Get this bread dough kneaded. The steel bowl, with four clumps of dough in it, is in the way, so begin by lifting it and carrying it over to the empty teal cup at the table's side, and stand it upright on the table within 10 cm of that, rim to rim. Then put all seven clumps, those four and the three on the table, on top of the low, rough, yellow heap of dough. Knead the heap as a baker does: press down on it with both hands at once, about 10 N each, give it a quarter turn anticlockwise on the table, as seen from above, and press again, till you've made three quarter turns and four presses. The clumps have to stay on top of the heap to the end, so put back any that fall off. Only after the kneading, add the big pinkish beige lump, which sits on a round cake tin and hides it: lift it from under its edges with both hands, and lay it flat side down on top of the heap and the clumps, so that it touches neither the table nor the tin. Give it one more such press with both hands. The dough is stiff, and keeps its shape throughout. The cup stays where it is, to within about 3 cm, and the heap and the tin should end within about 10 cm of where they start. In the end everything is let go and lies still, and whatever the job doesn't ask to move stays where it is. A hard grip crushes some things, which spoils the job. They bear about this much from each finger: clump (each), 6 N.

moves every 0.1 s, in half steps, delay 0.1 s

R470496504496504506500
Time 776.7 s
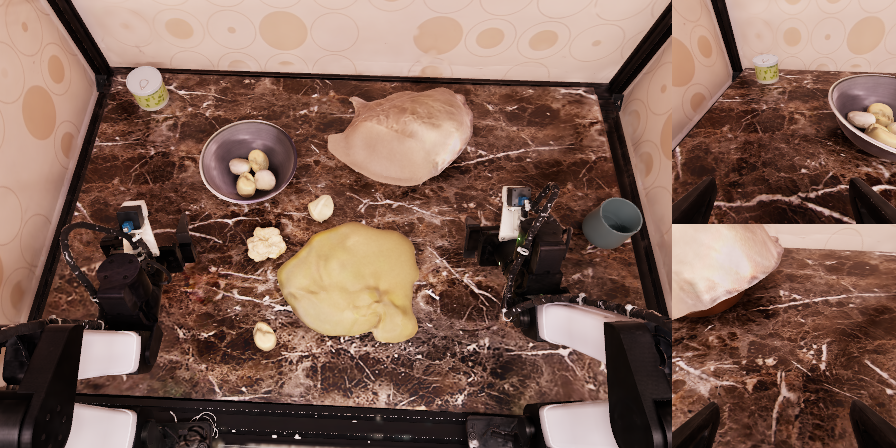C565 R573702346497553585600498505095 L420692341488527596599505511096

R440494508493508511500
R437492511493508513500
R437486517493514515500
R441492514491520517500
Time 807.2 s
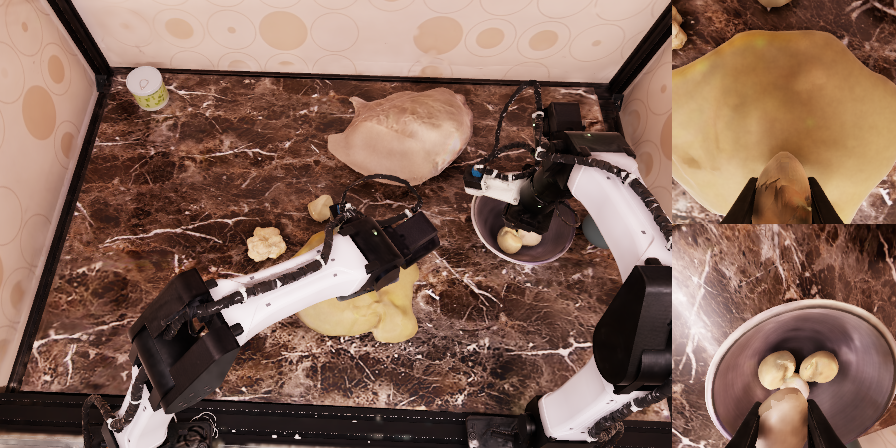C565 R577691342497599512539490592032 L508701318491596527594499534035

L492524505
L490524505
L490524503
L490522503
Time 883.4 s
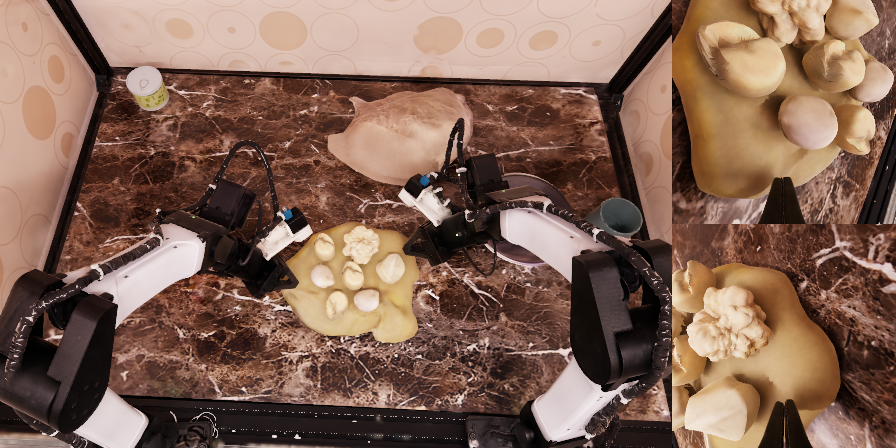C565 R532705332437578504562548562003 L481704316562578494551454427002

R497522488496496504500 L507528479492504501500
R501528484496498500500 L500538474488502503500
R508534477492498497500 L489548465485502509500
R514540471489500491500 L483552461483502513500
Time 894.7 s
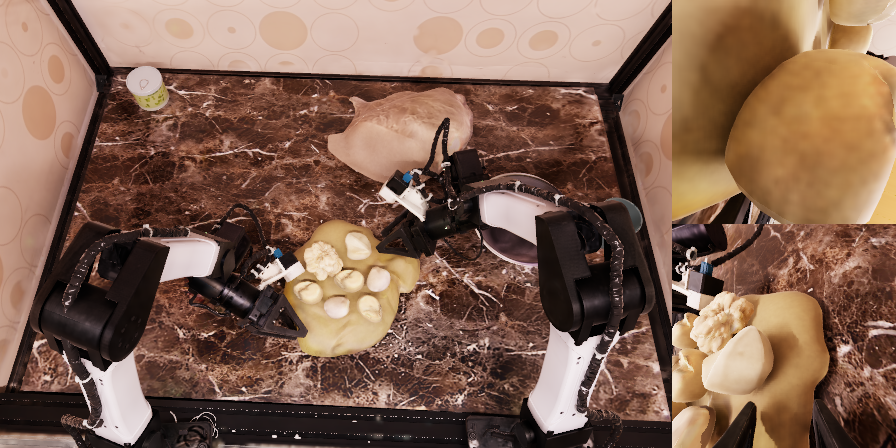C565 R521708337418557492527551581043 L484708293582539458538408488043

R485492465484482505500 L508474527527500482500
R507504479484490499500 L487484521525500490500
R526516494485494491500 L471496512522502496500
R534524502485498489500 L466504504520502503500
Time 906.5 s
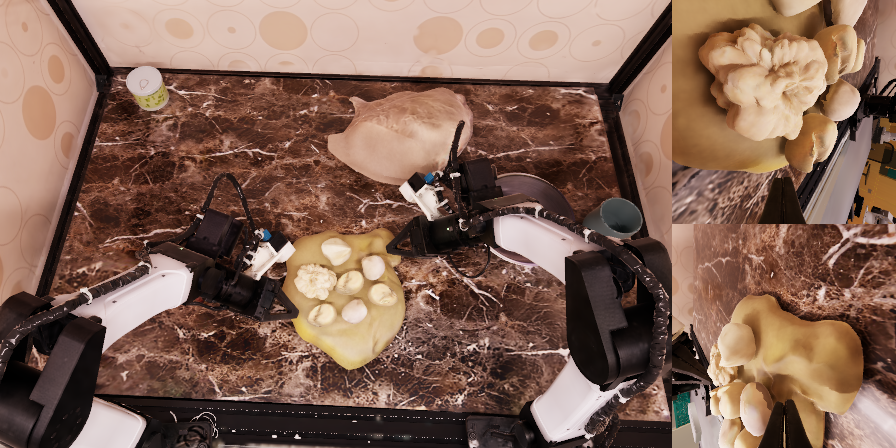C565 R524702331424565502563573527004 L482704302574565485559425469002

R505526486 L502514528514496503500
R505526488 L500512524512496503500
R505530488494500496500 L500518522512498505500
R505532488494500496500 L497522520510498505500
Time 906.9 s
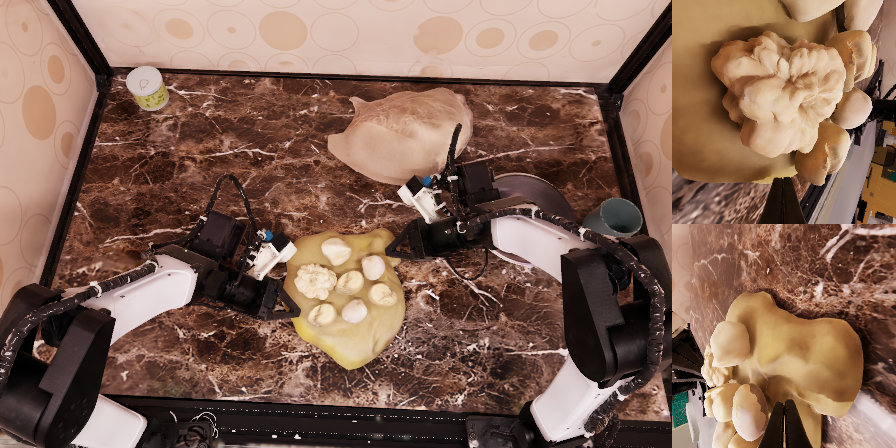C565 R523704331424565502563573527004 L483706303574566486560426469002

R511536481491500493500 L489528515509496511500
R516540477491502489500 L483532511507496516500
R520542474489502485500 L476536506506496522500
R522546472487502483500 L470544502504494526500
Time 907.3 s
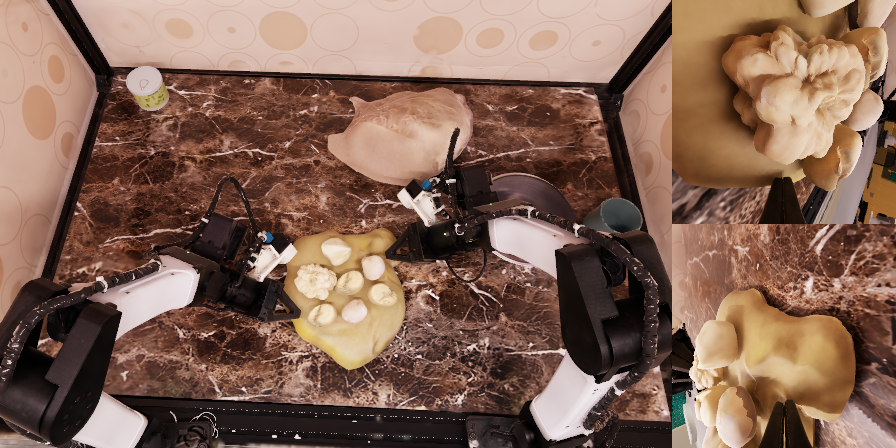C565 R524707330425566502564572527003 L482708303574566486560426470002

R526550468485504481500 L466548498502494528500
R528552466483504481500 L464550499502494530500
R529556464482504479500 L462554497500494532500
R531558464480504477500 L458558495498494534505
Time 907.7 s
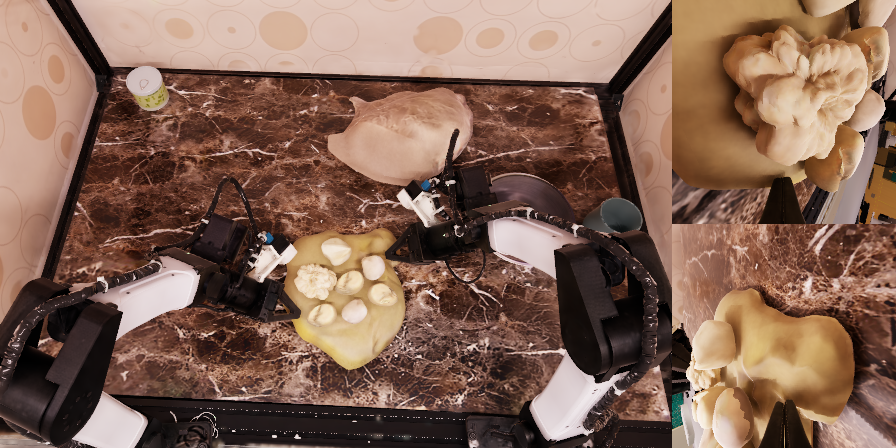C565 R524707330425566502564572527003 L483708303574566487560426469002

R535562461480504475500 L453562493499494536505
R537566459478504474500 L451566489497492538500
R539568459478506472500 L447568488495492540500
R539568459478506472500 L449568490497492540500
R539568459478506472500 L449568490497492540500
R539568459478506472500 L449568488497492540500
R539568459478506472500 L449568490497494540500
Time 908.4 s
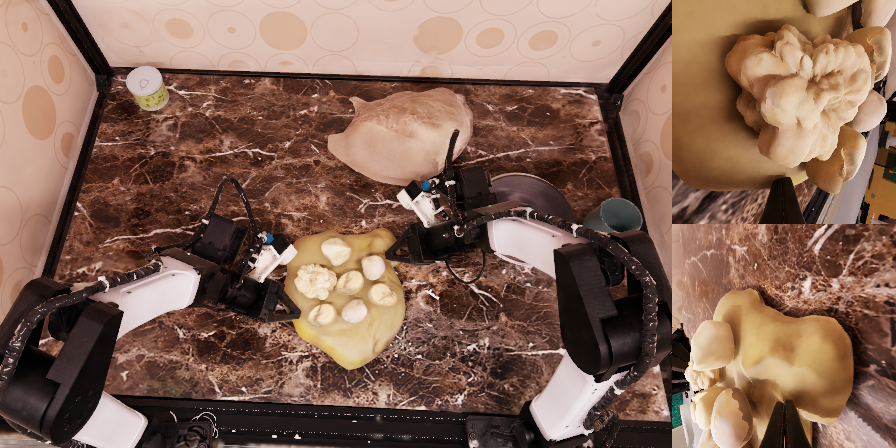C565 R524708330425566502564572527003 L483709303574566487560426469002

R539568459478506472500 L447568488497494540500
R539568459478506472500 L449566490497494540500
R539568459478506472500 L449568488497494540500
R539568459478506472500 L449568488497494540500
R539568459478506472500 L449568488497494540500
R539568459478506472500 L447568488497494540500
R539568459478506472500 L447568488497494540500
R539568459478506472500 L449568488497494540500
R539568459478506472500 L449568488497494540500
R539568459478506472500 L449568488497494540500
R541572455476506470500 L449566490497494540500
R545576453476506468500 L449566490497494540500
R549580450473506466500 L449564490497494538500
R550584448471506464500 L451564489497494538500
R550584448471506464500 L451564489497494538500
R550584448473506464500 L451564489497494538500
R550584448473506464500 L451564489497494538500
R550584448473506464500 L451564489497494538500
R550584448471506464500 L451564491497494538500
R550584448473506464500 L451564489497494538500
R550584448473506464500 L451564491497494538500
R550584448473506464500 L451564489497494538500
R550584448473506464500 L451564489497494538500
R550584448473506464500 L451564491497494538500
R550584448471506464500 L451564491497494538500
R550584448473506464500 L451564489497494538500
R550584448473506464500 L451564489497494538500
R550584448473506464500 L451564489497494538500
R539558461480504473500 L461544493498496528500
R526532474487504483500 L474522496499498518500
R517510487493502490500 L484504497499500510500
R506488498500500500500 L492486499500500502500
R518478493501506508500 L472470498506506494500
R527470486501510514500 L452452499513510487500
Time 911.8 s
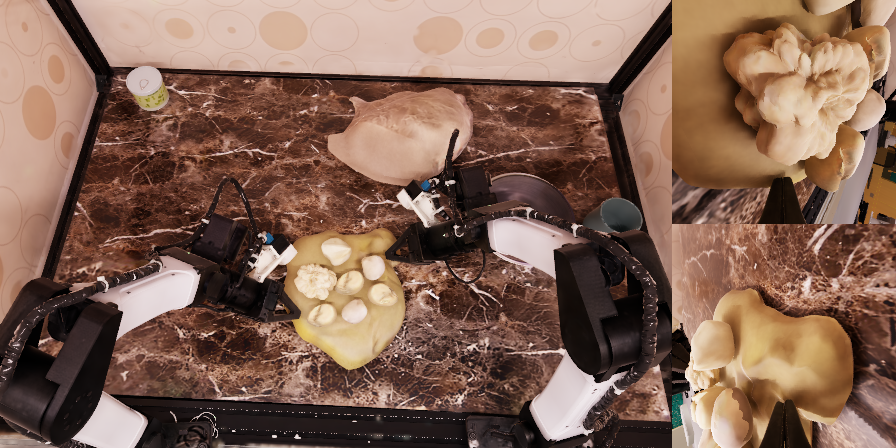C565 R524707330425567502564572527003 L482708302574566486560426470002

R536472467500514524540 L437458515519512479540
R541476459500516532540 L438468534526516474540
R526482470502512526521 L462478533526516478520
R524494470500512524500 L483490541528518478500
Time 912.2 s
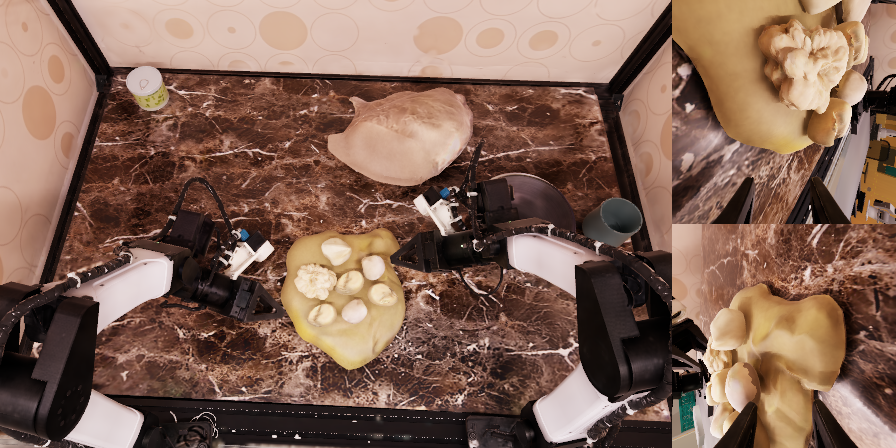C565 R529705326420559508559577523042 L473705304578560486554423467041

R516486477506510526500 L495496542528518476500
R514482475506510528500 L498498550528516476500
R511482481508510527500 L492496553530514474500
R505482486510508525500 L489490545530514474500
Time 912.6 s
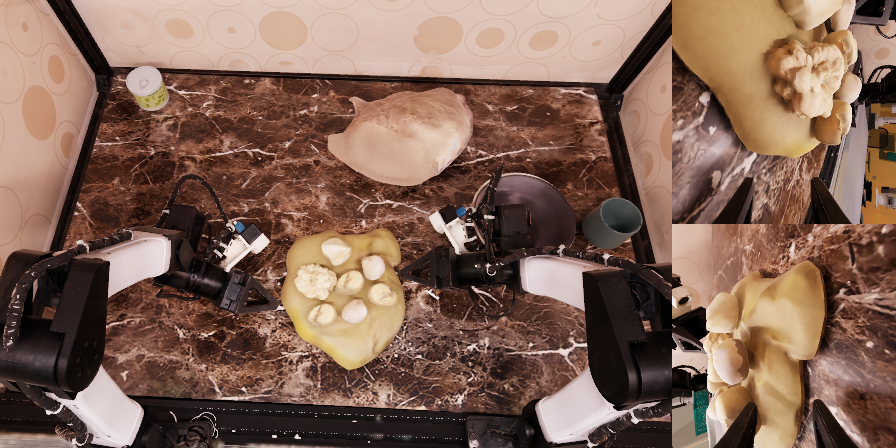C565 R532707321416552512554582518042 L471707308583553484543420457041

R503482488508508524500 L491488539528514476500
R498482494507506518500 L498490526523510482500
R492480501507504514500 L507492518517506487500
R488482501507502512500 L511494515513504491500
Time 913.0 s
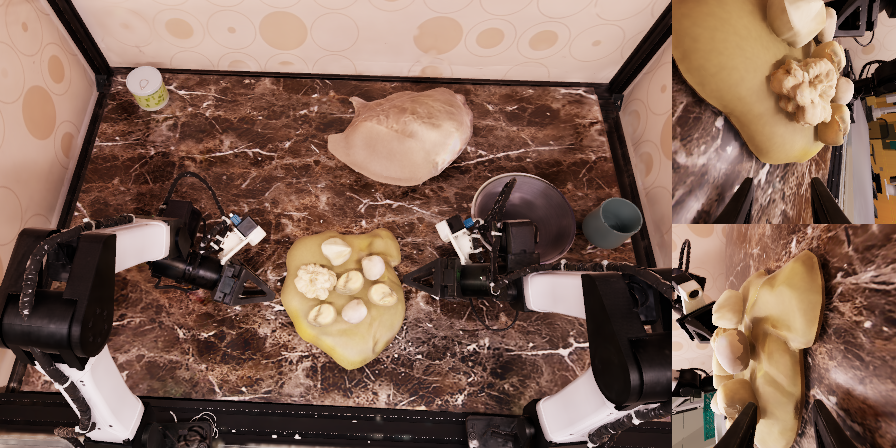C565 R533708319413546517548586517042 L470707312587546484533421449041

R490488499505500510500 L513500515512502493500
R487492493503498508500 L515504515510502495500
R489494493503498508500 L513502513510502497500
R493496488498498506500 L507500512508500497500
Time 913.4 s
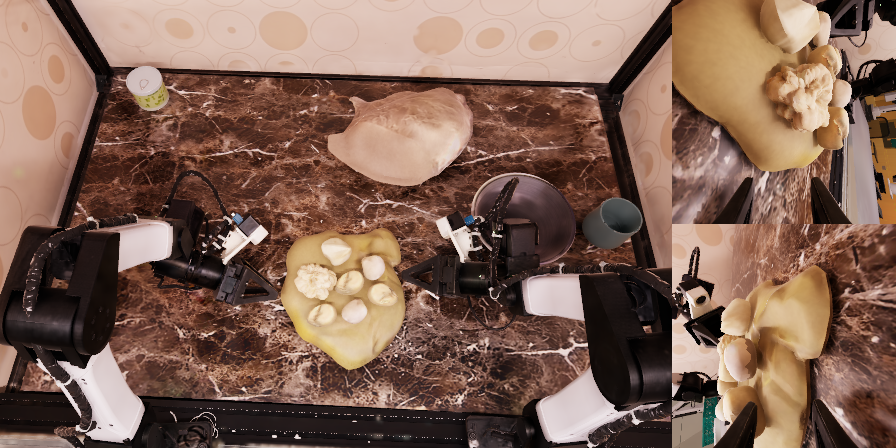C565 R532707320412543519546587519042 L472707313588545484530421446041

R497498488498498506500 L503498512506498498500
R497500488496498504500 L501498510
R497500486 L501498508
R497500486496498504500 L501498508
